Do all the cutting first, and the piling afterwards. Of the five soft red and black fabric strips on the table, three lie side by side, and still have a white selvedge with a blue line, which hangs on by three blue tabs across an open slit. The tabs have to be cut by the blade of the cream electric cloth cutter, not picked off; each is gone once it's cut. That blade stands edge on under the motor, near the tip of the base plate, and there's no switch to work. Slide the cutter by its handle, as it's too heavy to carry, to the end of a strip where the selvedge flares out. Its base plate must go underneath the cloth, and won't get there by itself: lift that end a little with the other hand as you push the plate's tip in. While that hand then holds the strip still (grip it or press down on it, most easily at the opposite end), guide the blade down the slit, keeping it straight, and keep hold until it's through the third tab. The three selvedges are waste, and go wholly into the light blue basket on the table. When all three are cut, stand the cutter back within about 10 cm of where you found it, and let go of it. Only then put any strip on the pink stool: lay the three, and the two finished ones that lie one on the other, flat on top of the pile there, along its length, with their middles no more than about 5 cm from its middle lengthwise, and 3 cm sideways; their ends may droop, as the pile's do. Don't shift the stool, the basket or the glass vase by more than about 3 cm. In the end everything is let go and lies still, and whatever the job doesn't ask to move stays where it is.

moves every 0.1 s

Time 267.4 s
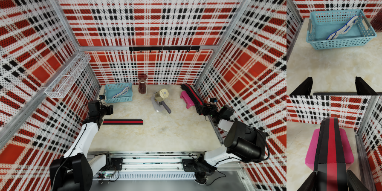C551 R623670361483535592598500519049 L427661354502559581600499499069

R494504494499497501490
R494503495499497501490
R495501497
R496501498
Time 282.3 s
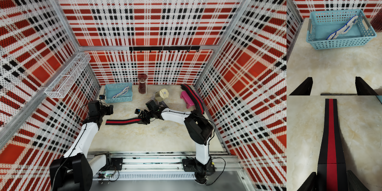C551 R486687334426567500505505600049 L427661354502559581600499499069

R508417506506502518490
R506417506507501518490
R501427506508500517490
R504426504508500517490
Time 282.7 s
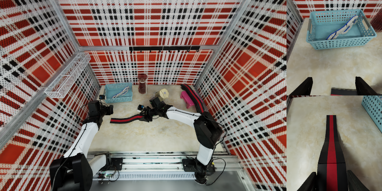C551 R490675335421562505509504599049 L427661354502559581600499499069

R513420501506501518490
R512423501507500517490
R515409502509501520490
R507427500509499517490
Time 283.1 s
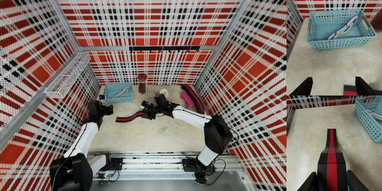C551 R495662337417555509514504599049 L427661354502559581600499499069

R513423498507500518490
R519415497507501519490
R516423497507500517490
R519413496509501518490
